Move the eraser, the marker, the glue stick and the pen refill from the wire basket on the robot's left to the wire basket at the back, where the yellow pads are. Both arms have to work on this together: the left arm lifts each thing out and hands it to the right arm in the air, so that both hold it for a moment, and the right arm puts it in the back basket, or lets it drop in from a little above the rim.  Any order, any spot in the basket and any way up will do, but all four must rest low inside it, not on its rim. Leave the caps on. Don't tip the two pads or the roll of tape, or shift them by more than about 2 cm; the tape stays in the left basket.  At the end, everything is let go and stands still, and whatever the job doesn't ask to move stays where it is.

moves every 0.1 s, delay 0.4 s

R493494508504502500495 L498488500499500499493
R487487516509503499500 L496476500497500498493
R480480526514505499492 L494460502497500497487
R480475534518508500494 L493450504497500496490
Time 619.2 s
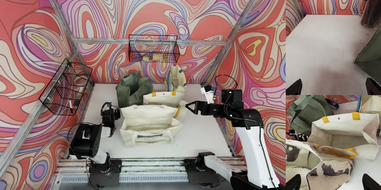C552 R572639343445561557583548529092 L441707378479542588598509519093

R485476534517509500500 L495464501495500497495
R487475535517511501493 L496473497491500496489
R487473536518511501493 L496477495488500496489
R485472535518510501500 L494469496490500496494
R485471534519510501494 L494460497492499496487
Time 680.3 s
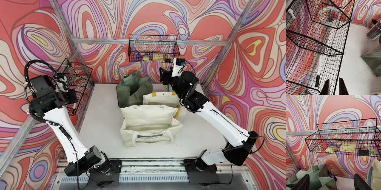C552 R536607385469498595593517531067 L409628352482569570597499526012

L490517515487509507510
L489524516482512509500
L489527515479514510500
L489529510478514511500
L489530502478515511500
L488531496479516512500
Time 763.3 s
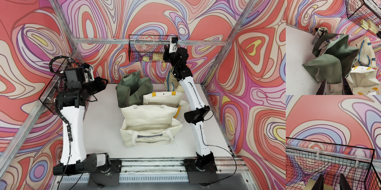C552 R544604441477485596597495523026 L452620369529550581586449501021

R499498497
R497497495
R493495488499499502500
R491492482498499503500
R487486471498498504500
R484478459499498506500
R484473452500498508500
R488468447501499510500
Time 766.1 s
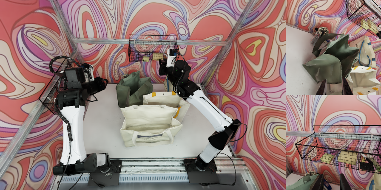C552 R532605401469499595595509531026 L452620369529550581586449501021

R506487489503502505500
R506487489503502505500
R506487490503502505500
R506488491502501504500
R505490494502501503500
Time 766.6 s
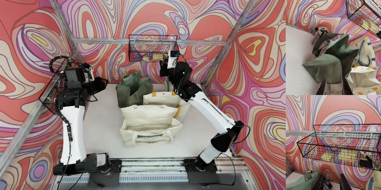C552 R533605399469499595595510531026 L452620369529550581586449501021

R503495497
hold
R498505502
R498505502
R498504502
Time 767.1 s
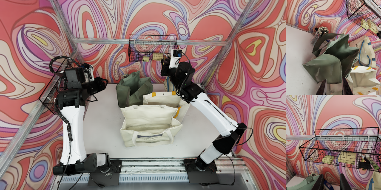C552 R535601396470494595594513530026 L452620369529551581586449501021

R498504502
R498504502
R498504502
R498504502
R498504502
R498504501
R498504501
R498504501
R498503501
R498503501
R499502501
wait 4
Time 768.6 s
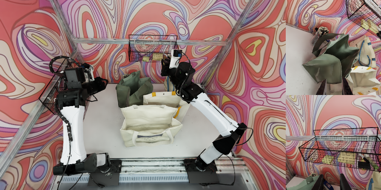C552 R534602397470495595595513530026 L452620369529551581586449501021

hold
hold
hold
hold
hold
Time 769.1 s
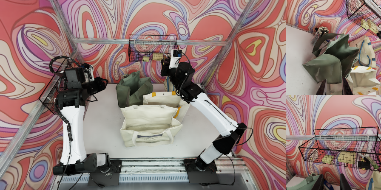C552 R534602397470495595595513530026 L452620369529551581586449501021

done
